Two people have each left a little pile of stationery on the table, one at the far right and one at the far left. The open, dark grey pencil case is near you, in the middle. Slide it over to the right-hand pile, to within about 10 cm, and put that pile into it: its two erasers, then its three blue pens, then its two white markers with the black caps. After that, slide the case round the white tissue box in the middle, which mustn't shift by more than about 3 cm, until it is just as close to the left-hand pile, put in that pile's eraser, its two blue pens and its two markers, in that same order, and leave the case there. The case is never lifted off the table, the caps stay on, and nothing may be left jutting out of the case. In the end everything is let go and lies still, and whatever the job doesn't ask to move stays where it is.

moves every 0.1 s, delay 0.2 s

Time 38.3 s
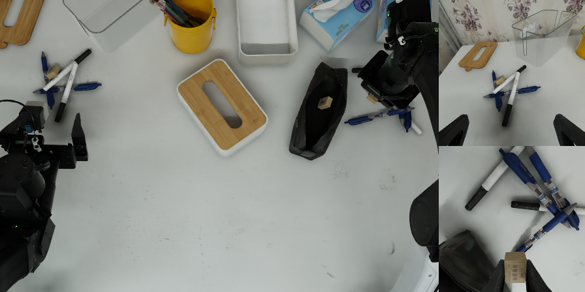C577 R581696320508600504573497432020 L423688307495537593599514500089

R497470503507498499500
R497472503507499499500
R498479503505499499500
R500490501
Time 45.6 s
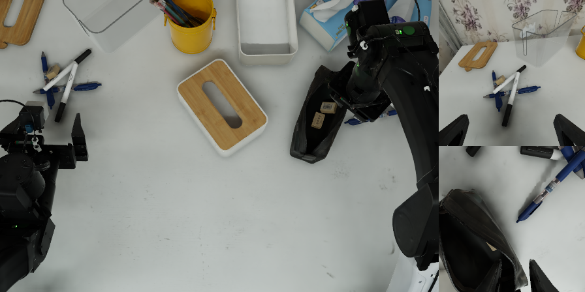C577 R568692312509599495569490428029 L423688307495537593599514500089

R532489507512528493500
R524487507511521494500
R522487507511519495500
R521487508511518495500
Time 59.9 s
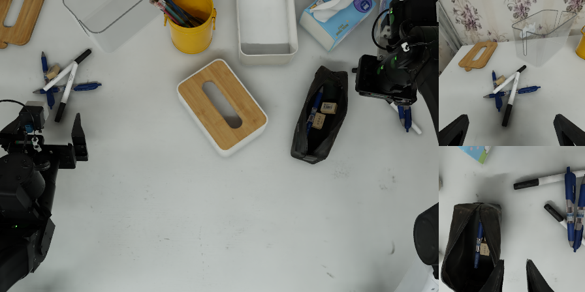C577 R576689322500599513599502489023 L423688307495537593599514500089

R533501518505491491500
R526500517505491492500
R524501515505492493500
R522501514505494493500
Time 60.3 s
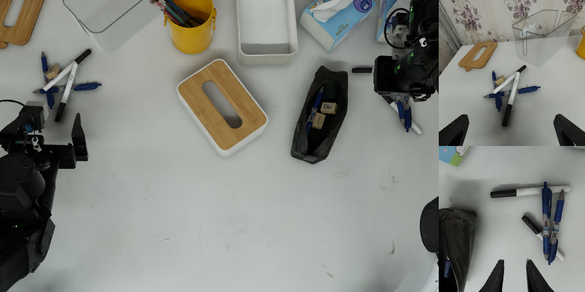C577 R585692325505599514600496499023 L423688307495537593599514500089

R521500513504495494500
R518499511504497495500
R515500509503497495500
R515499509503498495500
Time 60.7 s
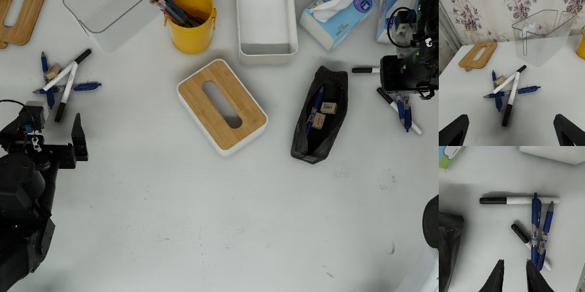C577 R589694328507598516600492505023 L423688307495537593599514500089

R515499509503498495500
R516500509503498496500
R514499508503499496500
R512497507503500497500
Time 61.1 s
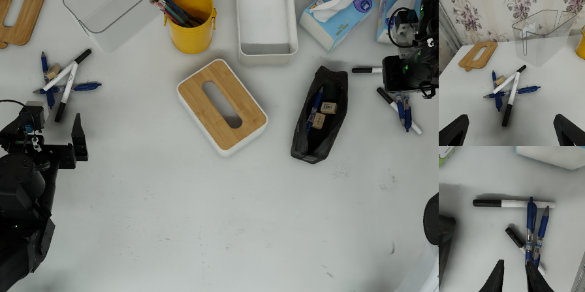C577 R591696329508598517599490509023 L423688307495537593599514500089

R509496506503501497500
R508495505503501497500
R508496504502501498500
R507496503502501498500
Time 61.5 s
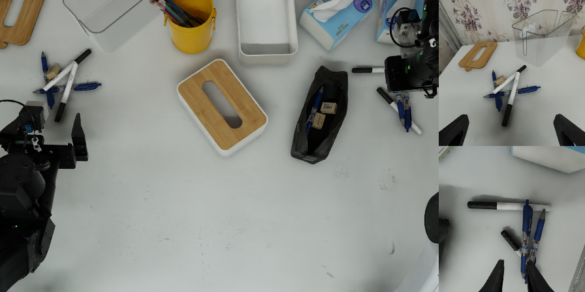C577 R593696330509598518599489509023 L423688307495537593599514500089

R506496503
R505496503
R502497502
R501497502
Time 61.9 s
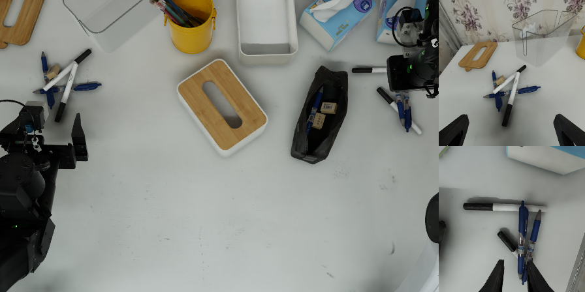C577 R594696330511598519599488509023 L423688307495537593599514500089

R500497502
R500497501
R500497501
hold
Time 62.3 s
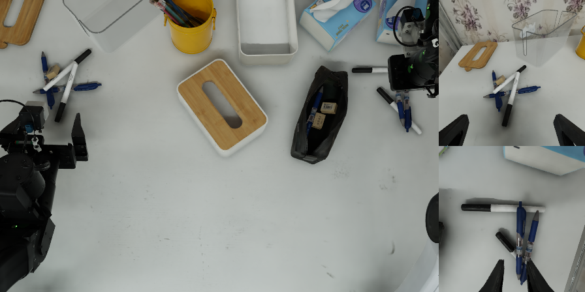C577 R595695330511598519599487508023 L423688307495537593599514500089

hold
hold
hold
hold
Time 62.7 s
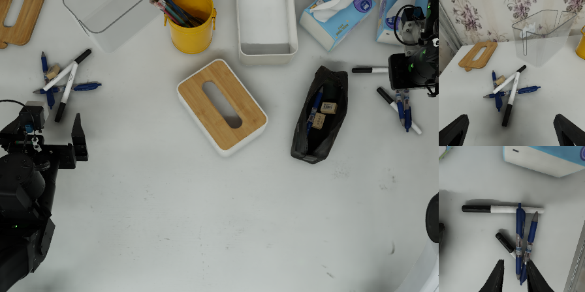C577 R595695331511597520599487508023 L423688307495537593599514500089

R501508502500500498500
R503516504500501495500
R506527509502501494500
R507539512502501494500
R506544509500501496500
R504541507
R502534503498500499500
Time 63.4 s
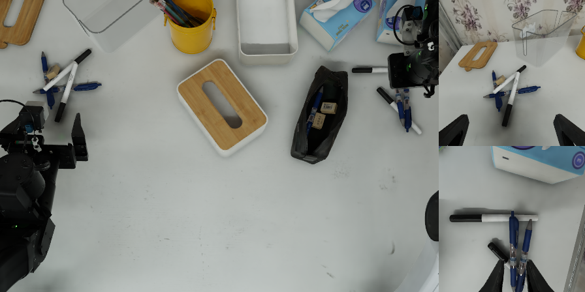C577 R597701334517596523598482507023 L423688307495537593599514500089

R500529499497499500500
R499526497496499500500
R498526494495499500500
R498522493495500500500
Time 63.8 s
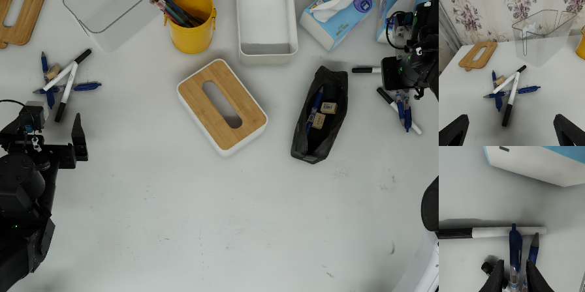C577 R598707335517596522598481507023 L423688307495537593599514500089

R498518493496500500500
R499515494497500500500
R499513494497500500500
R498514493497500500500
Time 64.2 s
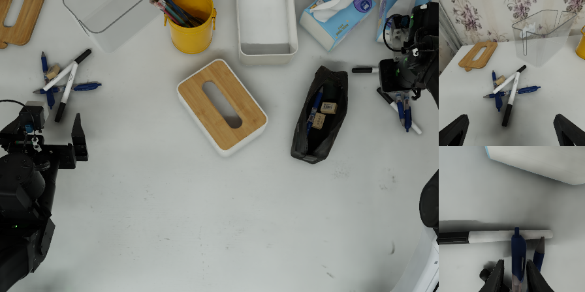C577 R598709335517596521598481508023 L423688307495537593599514500089

R498514493496500500500
R499512494497500500484
R499508496498500500484
R499505497499500500493
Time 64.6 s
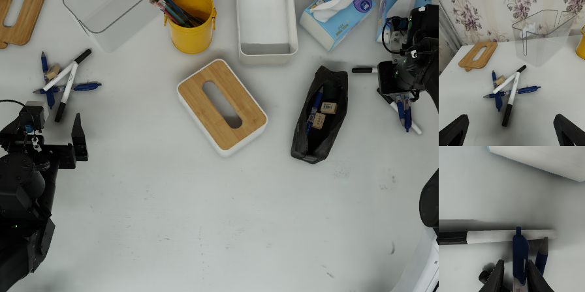C577 R598712334517597520598481508015 L423688307495537593599514500089

R499505497499500500495
R499504497498500500495
R499504496498500501495
R499495496
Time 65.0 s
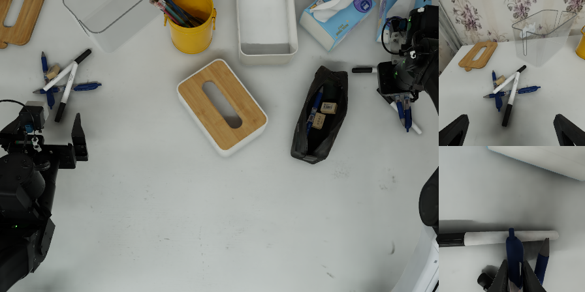C577 R598712335517596520598481508013 L423688307495537593599514500089

R499484497499500501490
R493466494500504502490
R488447493501507504490
R481436492503513507490
R474427494507517508490
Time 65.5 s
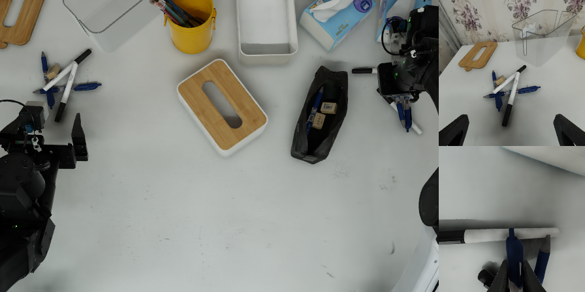C577 R597711332517598515598482506013 L423688307495537593599514500089

R471430493508518509490
R471436492507517509490
R478449495506514508490
R484458496505512507490
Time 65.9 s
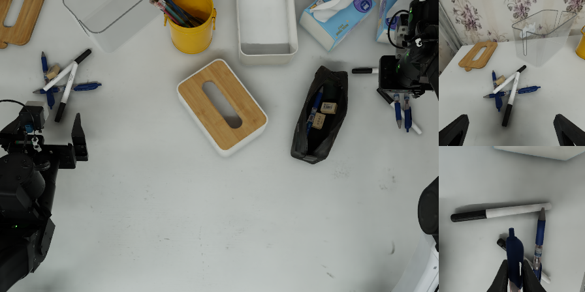C577 R591698329514598514599487491013 L423688307495537593599514500089

R489465498505508505490
R491467500506505503490
R492467503507502503490
R492467504508501502490
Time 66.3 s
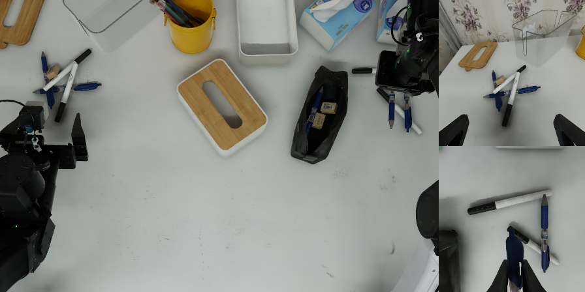C577 R589696327512599511598490482013 L423688307495537593599514500089

R493467505508500502490
R493467505508500502490
R494470505507500502490
R496479504505500501490
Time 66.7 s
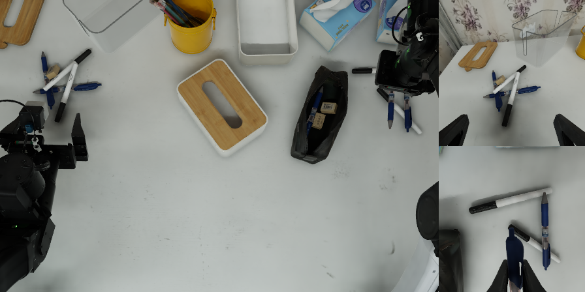C577 R589693327512598513598491481013 L423688307495537593599514500089

R498492502
R499504499
R500507499
R500507500
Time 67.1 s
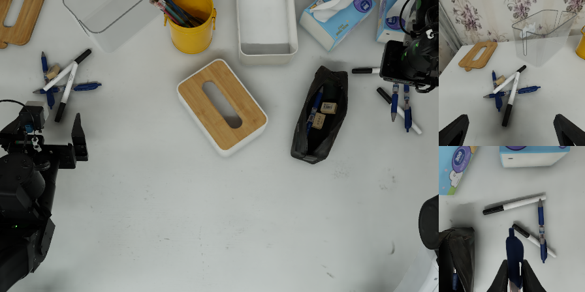C577 R587686329511598519598493480013 L423688307495537593599514500089

R500507500
R500506500
R500506500
R501506500
R501506500
R501506500
R500505500
R500504500
R500502500
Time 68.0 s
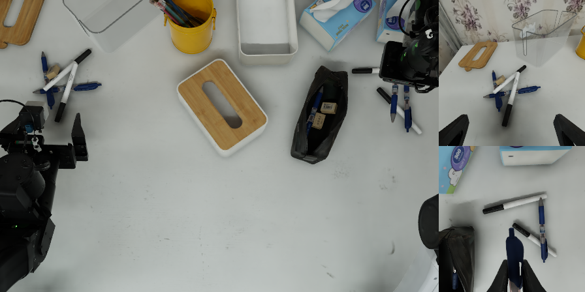C577 R587687329511598518598493480013 L423688307495537593599514500089

hold
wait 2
R489499496502501502490
R477498493505503503490
R465494488507504505490
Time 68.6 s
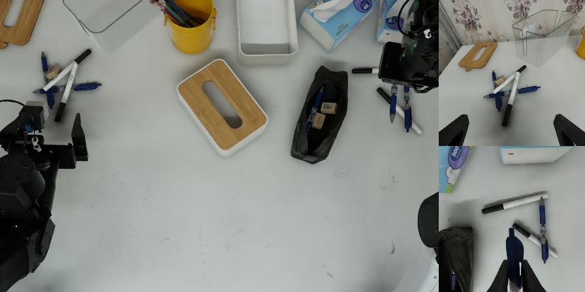C577 R587688328511598517598493480013 L423688307495537593599514500089

R457481489512505506490
R456469494517507507490
R471470500516507506490
R472475500514507506490
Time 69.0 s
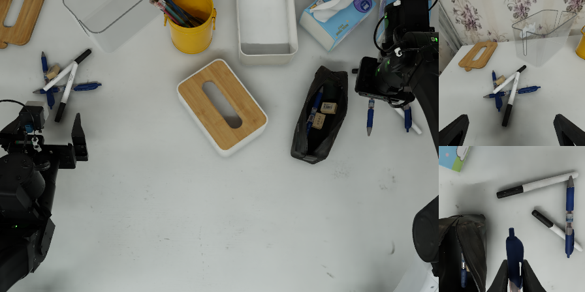C577 R574692322507598518598497479013 L423688307495537593599514500089

R471481498513508507490
R467484493512508507490
R466491494512506507490
R470497499513506506490
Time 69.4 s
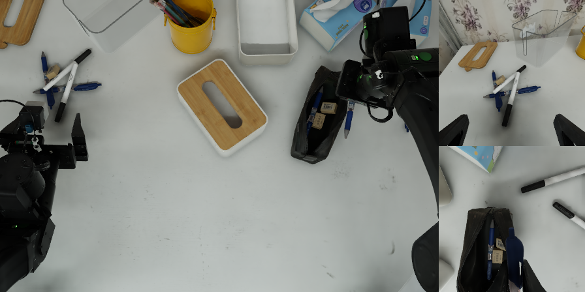C577 R564690320504597525596503474013 L423688307495537593599514500089

R482510504511506505490
R491516507509505503490
R497509511509504502490
R499507512508503502490
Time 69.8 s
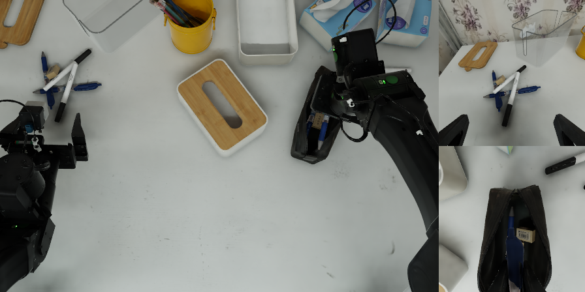C577 R556696317501596530595508471013 L423688307495537593599514500089

R499508511507502501490
R500511508505501500490
R500512506504501500490
R500512505503501500490
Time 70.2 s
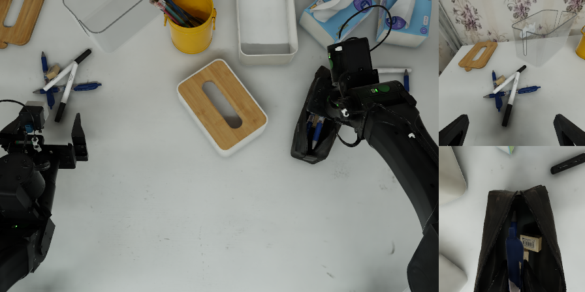C577 R556699319500594534595511470013 L423688307495537593599514500089

R500508505
R500506505
R500507504
R500509503
